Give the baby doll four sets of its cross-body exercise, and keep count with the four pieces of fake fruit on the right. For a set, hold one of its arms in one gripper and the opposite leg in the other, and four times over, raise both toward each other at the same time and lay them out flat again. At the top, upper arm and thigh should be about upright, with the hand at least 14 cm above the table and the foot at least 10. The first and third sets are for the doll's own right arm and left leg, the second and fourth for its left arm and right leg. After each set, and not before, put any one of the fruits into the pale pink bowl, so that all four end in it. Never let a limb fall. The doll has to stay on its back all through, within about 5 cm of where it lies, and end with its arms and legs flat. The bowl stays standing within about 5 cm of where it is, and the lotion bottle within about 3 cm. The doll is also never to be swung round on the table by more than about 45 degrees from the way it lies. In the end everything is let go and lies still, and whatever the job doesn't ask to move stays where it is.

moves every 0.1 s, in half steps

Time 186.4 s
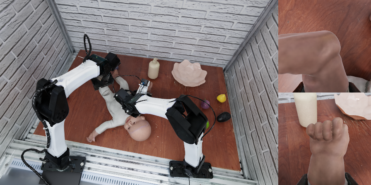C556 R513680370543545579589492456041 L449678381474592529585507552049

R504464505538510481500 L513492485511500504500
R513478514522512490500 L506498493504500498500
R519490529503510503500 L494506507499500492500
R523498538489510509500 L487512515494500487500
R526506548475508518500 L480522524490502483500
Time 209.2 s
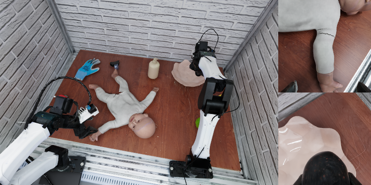C556 R597681416539581543573500432048 L447683324558579521548489413073

R465544564497484499500
R469552558497484499500
R478564538496486502500
R485562524498490501500
R490552517500492500500
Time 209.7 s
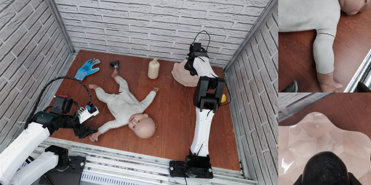C556 R593690424536583543578499438048 L447683324558579521548489413073

R493546514
R493548510
R494548505
R494544505
R494540507
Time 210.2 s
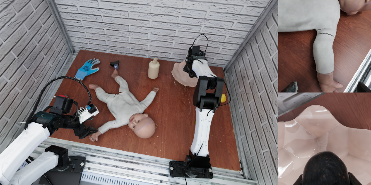C556 R593695425536582544579499439048 L447683324558579521548489413073

R494538505
R493540503
R495540502
R494532505
R494526505
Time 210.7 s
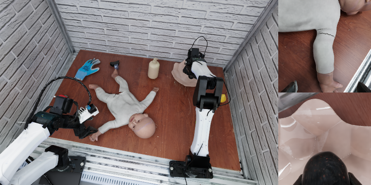C556 R593699425536582545579499439048 L447683324558579521548489413073

R493522503
R495522502
R494522501
R494522501
R494520501
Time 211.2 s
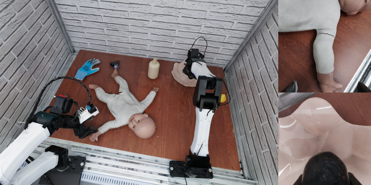C556 R593700425536582545579499439048 L447683324558579521548489413073

R494514501
R495506502
hold
hold
R503496501
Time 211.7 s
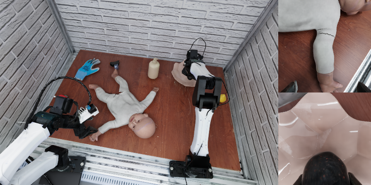C556 R592702425535582545580499440048 L447683324558579521548489413073

hold
R502498499500500500516
R502498499500500500516
R502498499500502500511
hold
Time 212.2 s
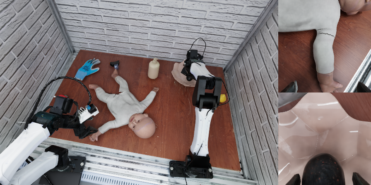C556 R592702425535582545580499440063 L447683324558579521548489413073

hold
hold
R497476488
R492452477
R487430471
